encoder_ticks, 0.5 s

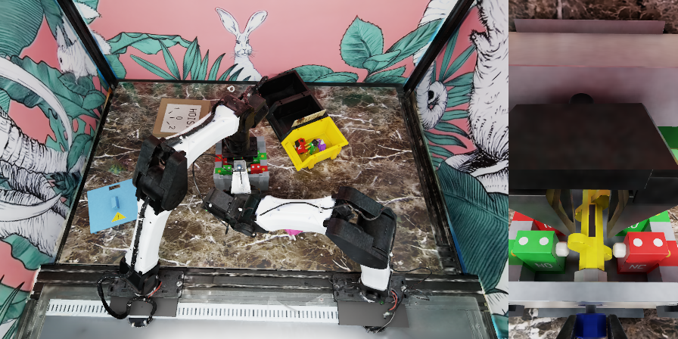R joints 69 111 70 -21 43 53, 265 51 74, 76 5 -65, 7 -100 0, 21. L joints -34 128 111 -73 0 -40, 353 58 74, -2 0 -100, 7 -100 0, 31. Camera -97 6 875, 47 1 -88, 2 -100 0
2833,3312,2841,1807,2540,2652,21,1659,3502,3307,1216,2044,1597,31

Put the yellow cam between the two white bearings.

2833,3312,2841,1807,2540,2652,0,1663,3493,3427,1099,2044,1611,30
